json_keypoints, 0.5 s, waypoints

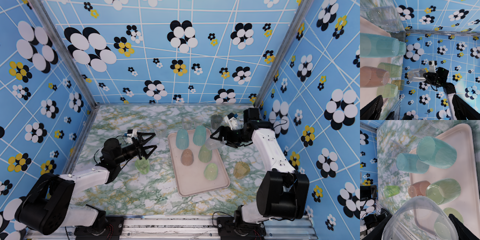R 329 -222 196, 30 64 -70, 5 -75 -66, 71. L 314 81 202, 52 -85 -7, 8 -3 100, 91. Camera -112 -50 876, 63 1 -77, 0 -100 -1
{"right": {"points": [292.8, -299.1, 279.9, 326.9, -187.8, 225.7, 331.8, -256.0, 165.5]}, "left": {"points": [251.4, 183.4, 210.3, 318.2, 79.3, 256.9, 309.3, 83.2, 146.4]}}

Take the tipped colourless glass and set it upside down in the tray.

{"right": {"points": [285.4, -246.6, 271.2, 324.8, -134.7, 240.5, 327.0, -158.8, 196.6]}, "left": {"points": [251.0, 184.4, 221.4, 310.8, 80.3, 276.8, 310.9, 80.4, 165.8]}}
